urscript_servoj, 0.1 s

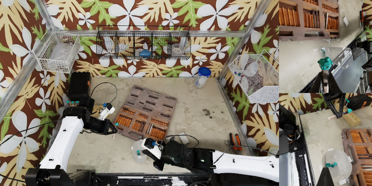R joints 76 63 40 -8 7 3, 103 37 193, 31 81 -50, 93 -36 0, 2. L joints -2 70 61 -71 42 12, 207 186 187, 6 -67 -74, -33 -71 62, 10. Camera -116 60 885, 63 0 -78, 0 -100 0
servoj([1.3215, 1.0933, 0.7062, -0.1376, 0.1261, 0.0520]) # right
rq_move(250) # right
servoj([-0.0359, 1.2232, 1.0605, -1.2447, 0.7275, 0.2079]) # left
rq_move(227) # left

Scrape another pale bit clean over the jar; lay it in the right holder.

rq_move(255) # right
servoj([-0.2635, 1.2093, 1.0152, -1.3571, 0.8991, 0.0395]) # left
rq_move(255) # left
